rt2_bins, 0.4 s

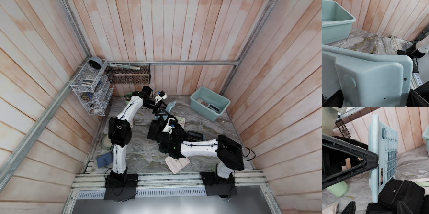R 292 24 229, 99 -6 -11, -10 -92 -37, 49. L 366 11 260, -21 -92 -32, -92 8 38, 78. Camera -120 66 893, 63 -2 -78, -3 -100 0

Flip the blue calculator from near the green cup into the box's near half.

0 143 133 129 129 125 133 109 128 128 128 128 128 128 94
